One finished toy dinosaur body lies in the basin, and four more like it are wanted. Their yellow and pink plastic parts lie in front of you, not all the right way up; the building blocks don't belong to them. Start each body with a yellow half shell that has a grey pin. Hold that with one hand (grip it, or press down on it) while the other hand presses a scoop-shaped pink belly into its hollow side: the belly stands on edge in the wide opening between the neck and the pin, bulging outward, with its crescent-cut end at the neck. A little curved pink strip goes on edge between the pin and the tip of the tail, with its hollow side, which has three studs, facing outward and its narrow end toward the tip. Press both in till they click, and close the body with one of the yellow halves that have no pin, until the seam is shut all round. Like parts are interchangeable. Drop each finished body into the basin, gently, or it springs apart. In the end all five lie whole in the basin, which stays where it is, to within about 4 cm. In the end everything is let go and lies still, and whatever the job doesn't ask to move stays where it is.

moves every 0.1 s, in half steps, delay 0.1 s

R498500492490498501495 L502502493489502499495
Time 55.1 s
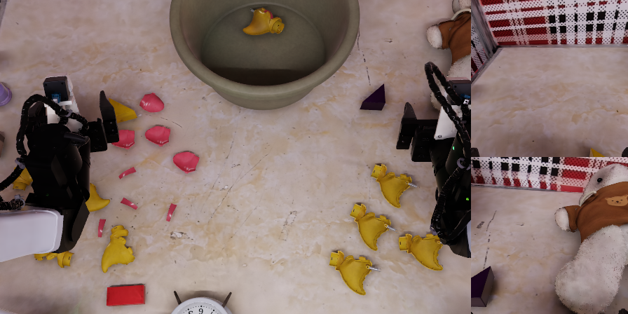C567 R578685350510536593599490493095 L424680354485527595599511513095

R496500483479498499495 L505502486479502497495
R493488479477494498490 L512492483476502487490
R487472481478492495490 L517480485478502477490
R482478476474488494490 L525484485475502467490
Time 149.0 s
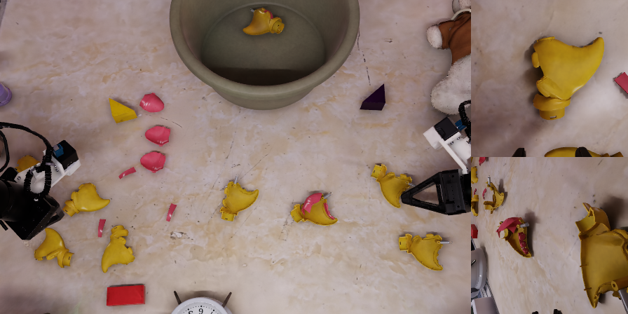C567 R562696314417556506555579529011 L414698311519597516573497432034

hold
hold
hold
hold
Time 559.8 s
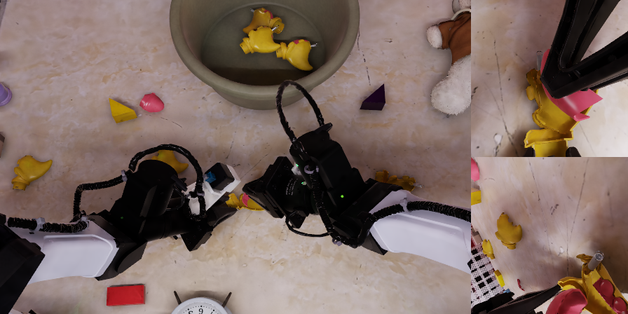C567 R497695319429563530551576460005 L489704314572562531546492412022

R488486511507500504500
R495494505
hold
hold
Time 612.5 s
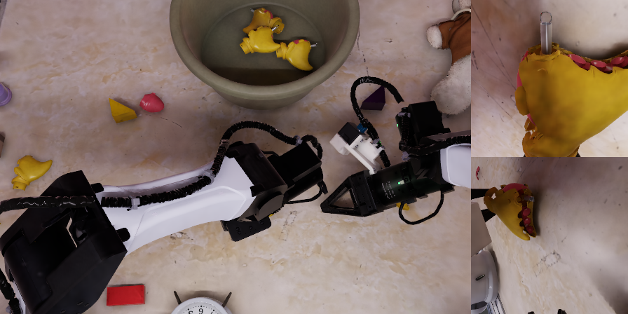C567 R530699312419558489552579533016 L489701313478595522537530412021

L491528490491498504490
L491526490491498504490
L491520490493500504490
L494514491495500503490
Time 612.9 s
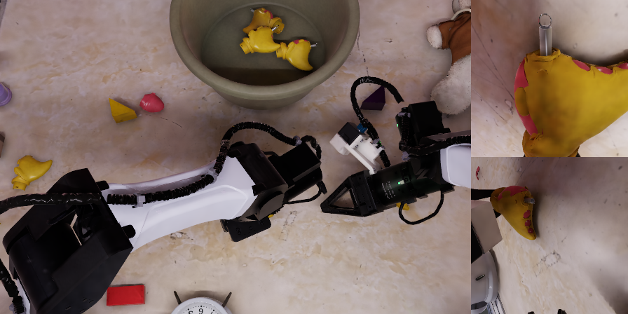C567 R530699312419558489552579533016 L488703313477595521537528412021

L492514492495500503490
R514492480486502487500 L474484480488500511505
R528482462470504472500 L459454467482500519500
R543468475464516455500 L475412482487496507500
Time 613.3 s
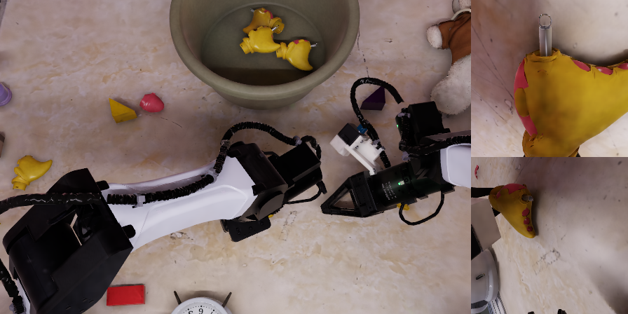C567 R530699310421559487554579530016 L488702312476595519537527411021

R553454497465526445500 L503374505497494488500
R562456517468536438500 L537340548515488461500
R570464524466544432500 L550318574527482442500
R579474528466550430500 L553314596532478432500
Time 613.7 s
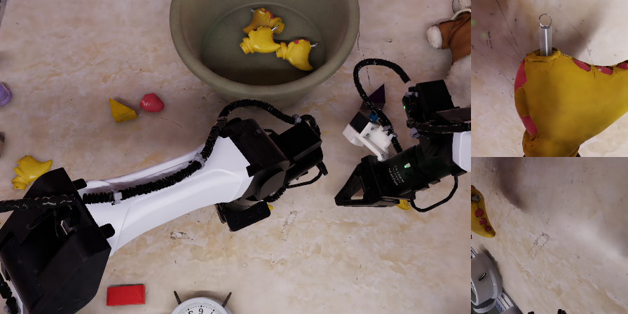C567 R536692313435574487573567514016 L489690314480597516542523412021

R583478528469556427500 L555322610535476427500
R588480531474560428500 L556340624537474427500
R589484533476564428500 L558348634539472424500
R591488535480566429500 L558358642541472424500
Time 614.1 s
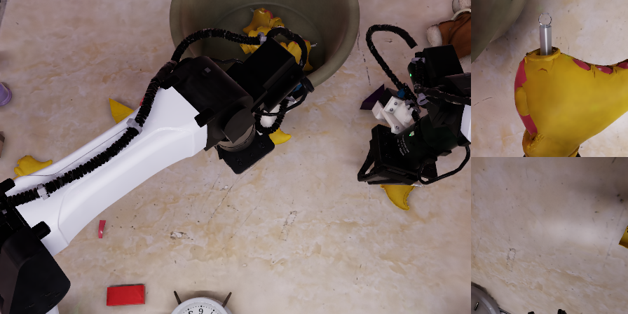C567 R546686321458590492590541488016 L494669331507596528560518422021

R592492537484568430500 L557368646541474426500
R583494537490568436500 L557396644539476433500
R571492538494568444500 L557418644536478437500
R554494534497556455500 L549456630527480450500
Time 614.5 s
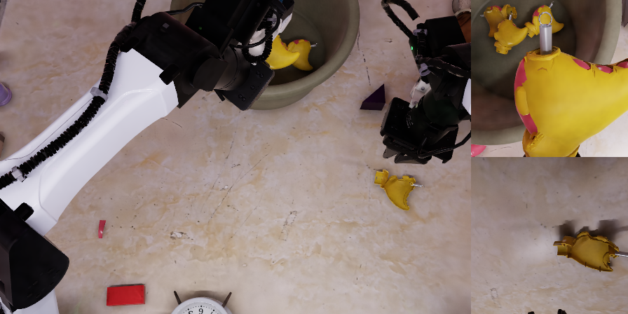C567 R557684328483599497590514458016 L499657352529585544575509434021

R538496530500546467500 L538478618518482458500
R527500516499530478500 L539488620516486467500
R520500505498520484500 L546490625518490473500
R515500500499510488500 L556496632525494475500
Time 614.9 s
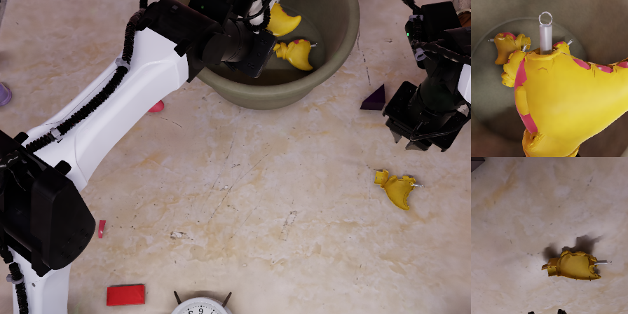C567 R561683333495600499580503440016 L502665369535580549581500442021

R512500499497506488500 L560504631527498477500
R510500499498504490500 L555528618526498481500
R510500499498504490500 L550542609525498483500
R508502498498502492500 L537558579517500487500
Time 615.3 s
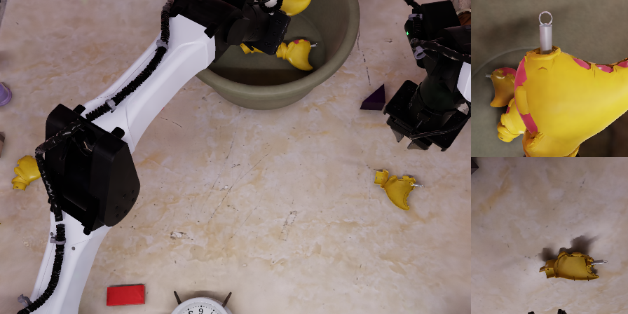C567 R562683333497600498578501438016 L509678387537577552583498444021

R504502499 L531566558512500491500
L525538543513500493500
L527506543516500490500
L525472541520500489500
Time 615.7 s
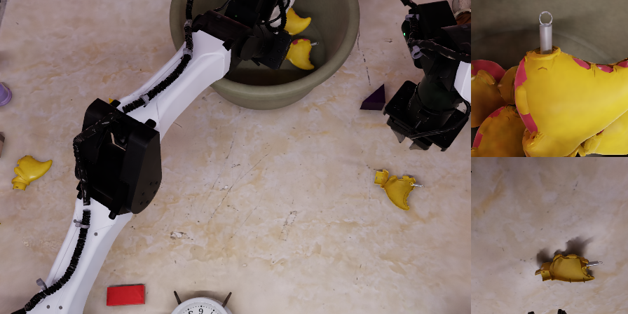C567 R563683333500600498578498437016 L511699392536579549583497445021

L523460535520500489500
L519456528518500489500
L518454524516500492500
L518454524516500492500
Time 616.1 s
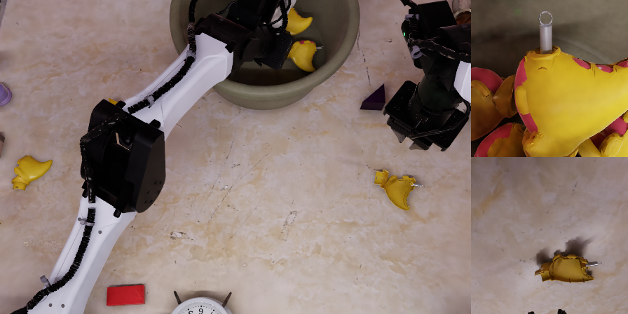C567 R563683333501600497578498437016 L512700394536578551583497445021

L517456525516500492500
L516454523516500492500
L516456523516500492500
L516458521515500492500
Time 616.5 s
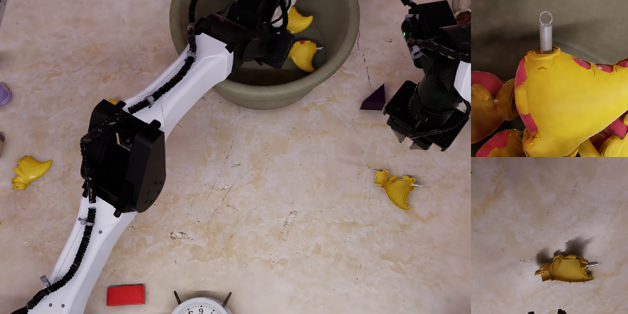C567 R563683333501600498578498437016 L512700395537577552583497445021

L512464516511500495500
L509472510507500496500
L505490503
L499506496
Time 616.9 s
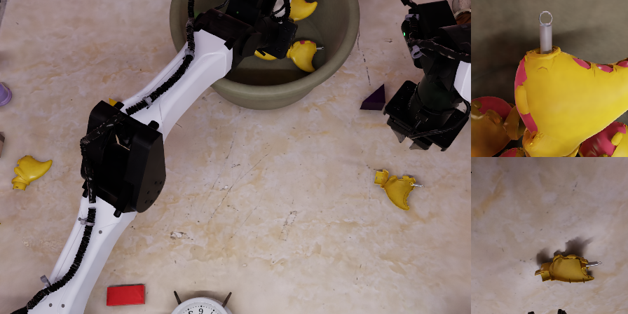C567 R563683333501600498578498437016 L514694398540572556583497444021

L499508496
L499508496
L499508496
L497508497
L497508497
L497508497
L499508496
L499508496
L499508496
L497506497
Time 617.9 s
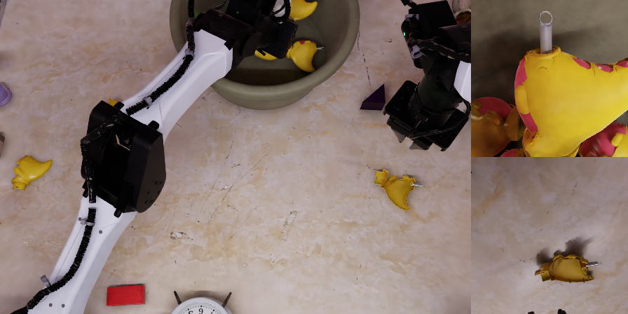C567 R563683333501600498578498437016 L514694398540573556583497444021

hold
hold
hold
hold
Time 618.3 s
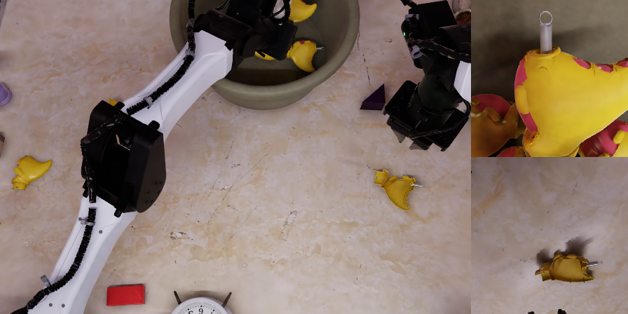C567 R563683333500600497578498437016 L514695397539573556583497444021

L500496500
L500494502
L500492502
L500492502
L503506505
L506520509
L507526511
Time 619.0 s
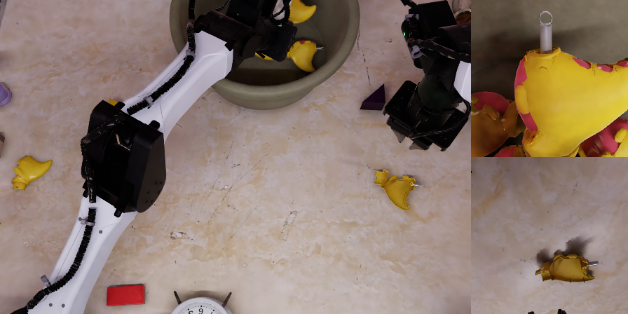C567 R563683333500600497578498437016 L514696397539574555583497444021

L508530515
L507516513
L509498512505500497500
L506496509
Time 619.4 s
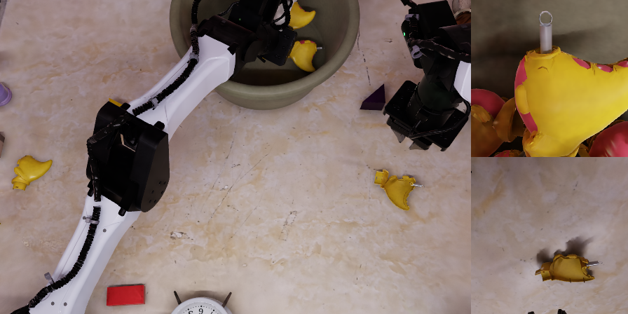C567 R563683333500600497578498437016 L514701398538575555583498445021

L506496509
L506496509
L506496509
L504496509
L504496507
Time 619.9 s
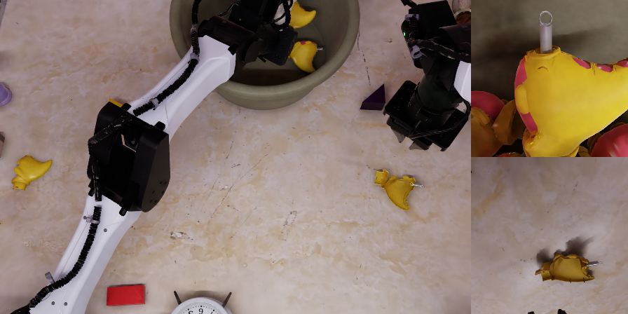C567 R563683333500600497578498437016 L514701398538574555583498445021

L503496503
L502496501
hold
hold
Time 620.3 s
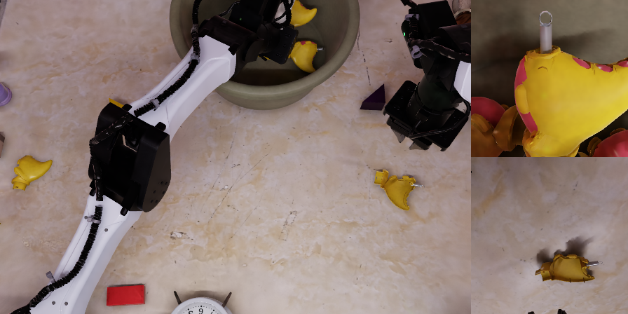C567 R563683333500600497578498437016 L515700399539573556583498445021

hold
L500500500500500500514
L500500500500500500514
L500498500500500500509
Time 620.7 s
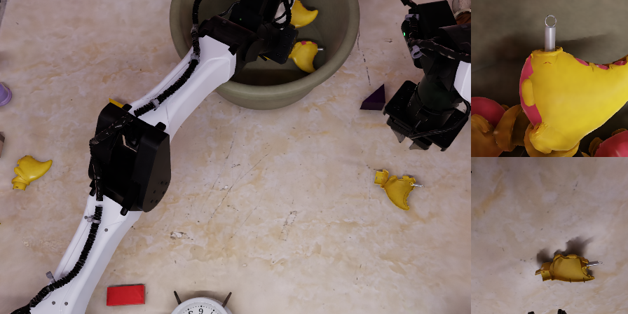C567 R563683333500600497578498437016 L515700399539573556583498445030

hold
hold
hold
L482486471489500505500
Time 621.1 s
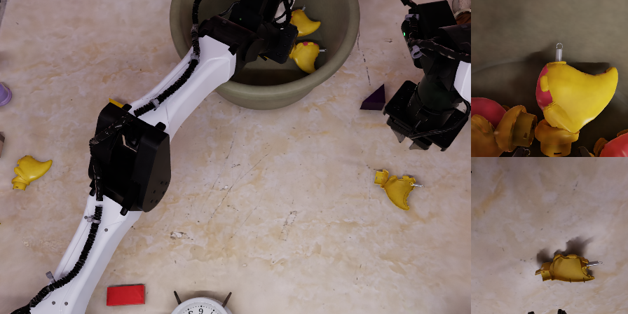C567 R563683333500600497578498437016 L515700399539573556583498445034

L465472443476500512500
L456438433472496511500
L453398436475492506500
L456376447479484497500
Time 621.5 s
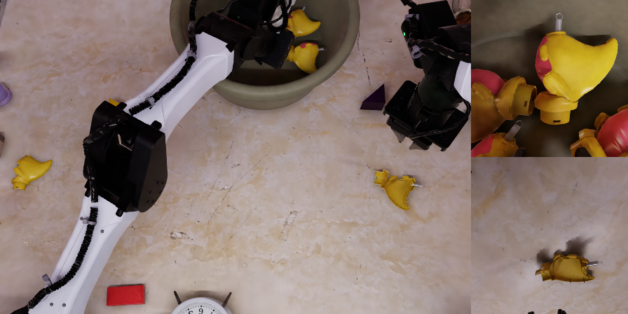C567 R563683333500600497578498437016 L511699394535579550584497445034

L456368457481480490500
L449374461480474486500
L438388458476470485500
L418402446467462486500
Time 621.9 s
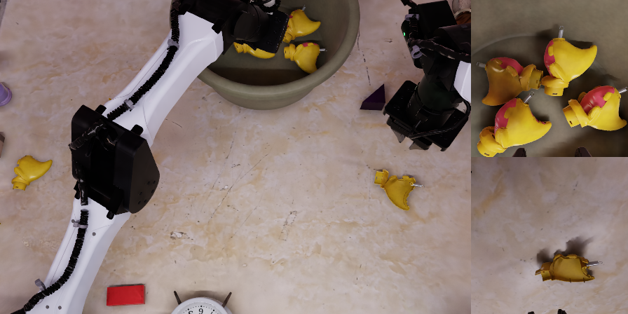C567 R563683333500600497578498437016 L507683389534581547588490453034

L408406437463458485500
L395408427459450484500
L386408425456446482500
L385408446465440476500
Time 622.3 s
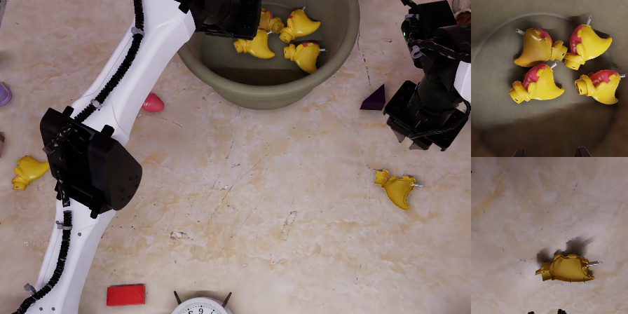C567 R563683333500600497578498437016 L495672384531586540594478474034

L389410468472438470500
L389442443461440477500
L391472412449442484500
L388492400441438486500
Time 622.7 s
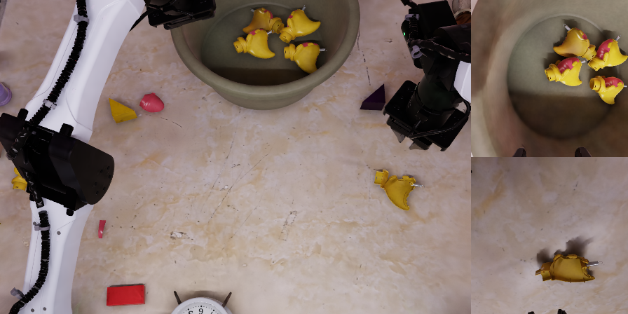C567 R563683333500600498578498437016 L478662381530588537594465507034

L387498405438434485500
L383508430442424484500
L381522443442420484500
L391550445439418487500
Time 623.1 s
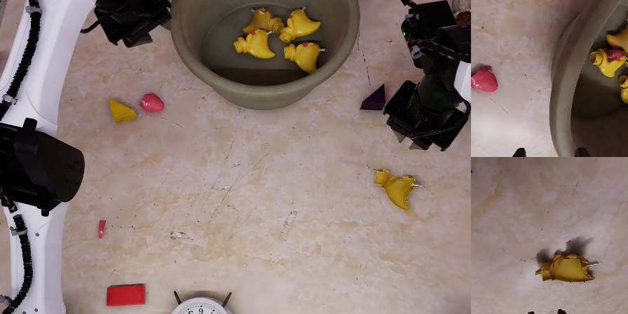C567 R563683333500600498578498437016 L460663373526594523582465546034

L405578443432418490500
L438618466438430493500
L463642491445442495500
L499656486451462500500
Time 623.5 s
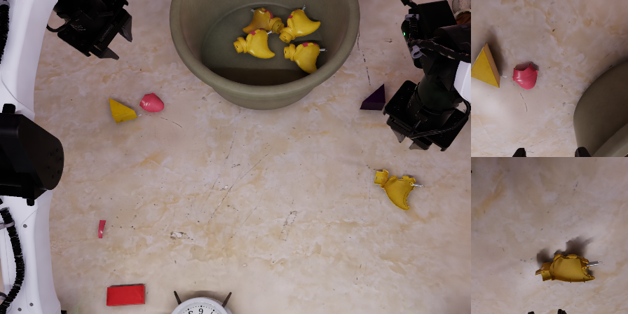C567 R563683333500600498578498437016 L446673372525596511556476580034

L523654476453478502500
L527604466465488501500
L524562463473494501500
L516524467482496501500
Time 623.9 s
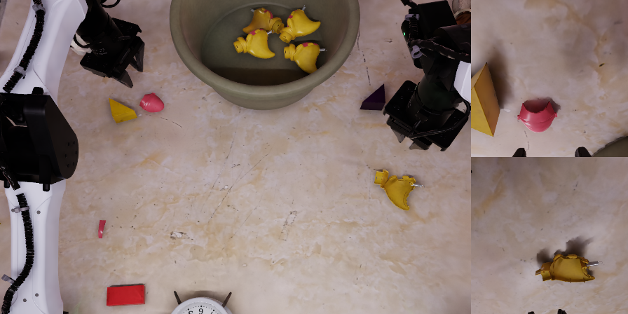C567 R563683333500600498578498437016 L447695372524597497546492589034

L507510471486496501500
L501510471486496501500
L501510471484496502500
L500510467484498502500
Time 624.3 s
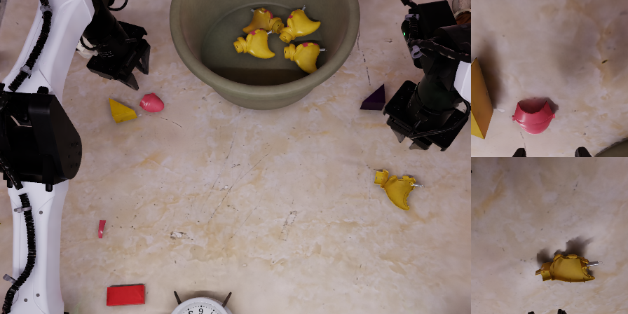C567 R563683333500600498578498437016 L448696372524597497545492589034

L500508467484498502500
L500508469486498501500
L499504473488500501500
L499500482492500500500
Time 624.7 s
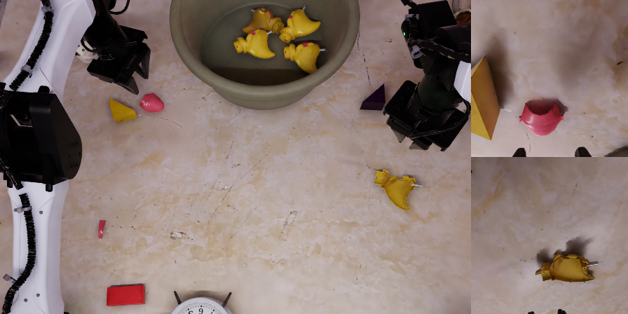C567 R563683333500600498578498437016 L448697370523597493544496590034

L500494492
L501494498
L500494502
L501494504
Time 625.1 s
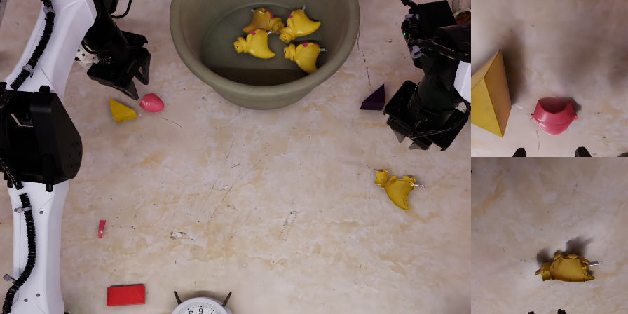C567 R563683333500600498578498437016 L448698368523597489544499590034

L501496504
L501496506
L501496506
L500496506
L501498504
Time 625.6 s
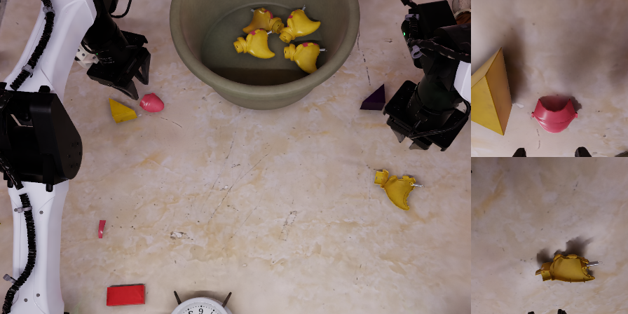C567 R563683333500600498578498437016 L448697368523597490544499590034

hold
hold
hold
L506510499500500500516
L512516497500502500516
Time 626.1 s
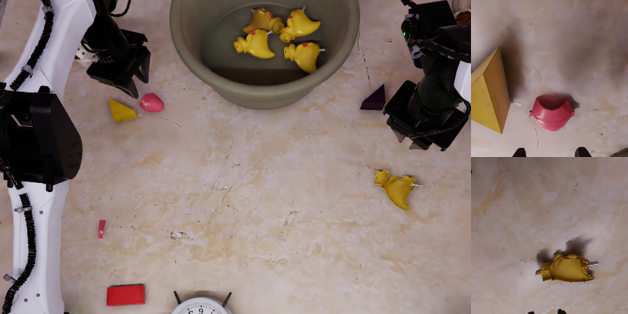C567 R563683333500600498578498437016 L448697368524597490544498590038

L513528495500502500508
L512530499
L509526504
L507512511510498499500
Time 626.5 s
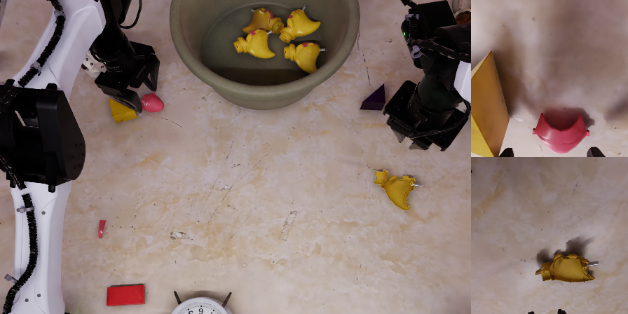C567 R563683333500600498578498437016 L450704366523596485546503589050

L505502513510498499500
L505496511510498499500
L504500509508498500500
L503500505506498500500
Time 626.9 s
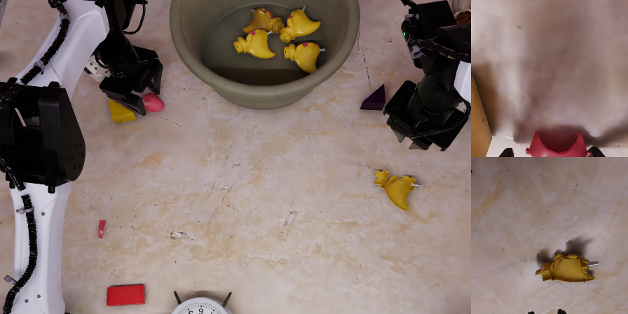C567 R563683333500600498578498437016 L451707366523596487545501589050

L504498507506500500500
L503502505506500500500
L503502505
L503504505
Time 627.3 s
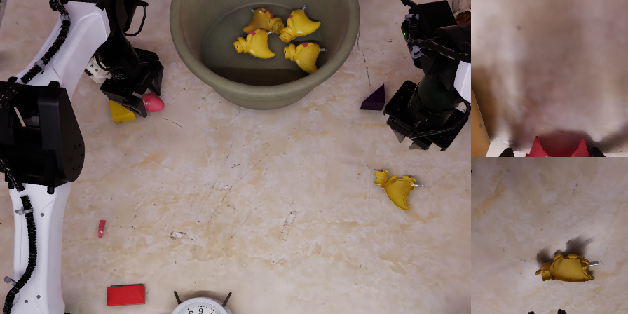C567 R563683333500600498578498437016 L451707366523596488545500589050

L503506505
L503504505
L503504505
L503504505
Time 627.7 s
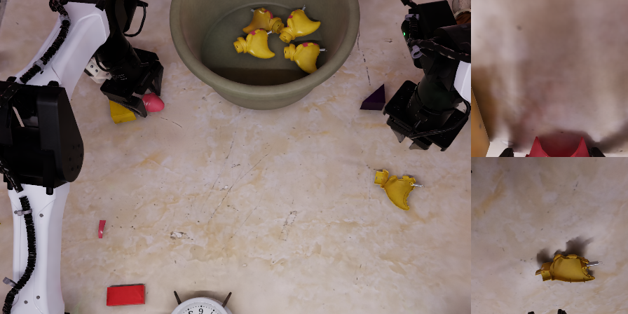C567 R563683333500600498578498437016 L451708366523597488545500589050

L503504505
L503504505
L503504505
L503504505
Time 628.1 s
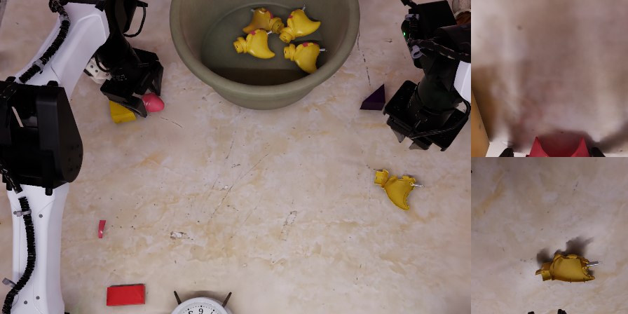C567 R563683333500600498578498437016 L451708366523597489545499590050

L503504505
L503502505502500500495
L503500503502500500495
L503500503502500500490
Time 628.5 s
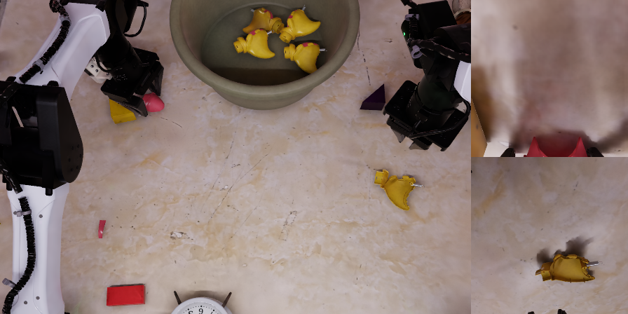C567 R563683333500600498578498437016 L452708366523597490545498589047

L500500498498500500490
L497500495496500501490
L494500493496500501493
L494500493496500501494
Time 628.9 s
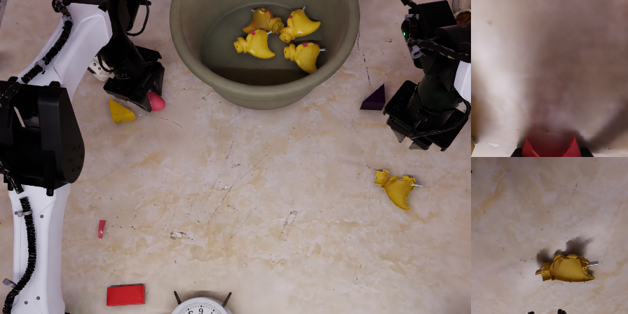C567 R563683333500600498578498437016 L452708367523597492545497589036

L494500493496498501495
L494500493496498501495
L494500493496500501505
L494500493
L494500493
L496500493
L498500492
L499500496
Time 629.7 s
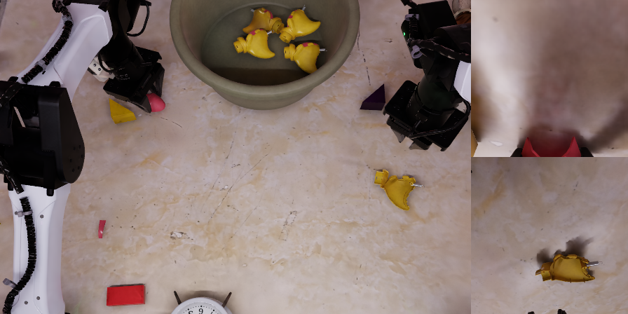C567 R563683333500600498578498437016 L452708367523597490545498589036

hold
L500500506
L501500506
L501500506
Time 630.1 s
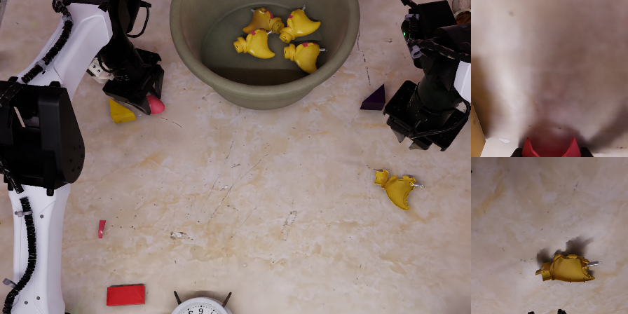C567 R563683333500600498578498437016 L452707366523597489545499589036

L501502504
L499502504
L501502504
L501502504
L501502504
L501502504
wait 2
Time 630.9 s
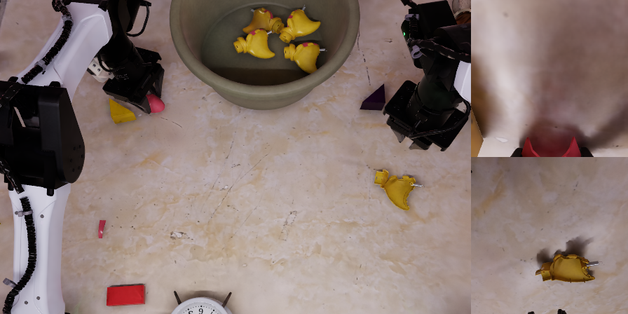C567 R563683333500600498578498437016 L452707366523597490545499589036

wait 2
L471470485497502503500
L445438469494504508500
L425394480512514514500
L409352498534520518500
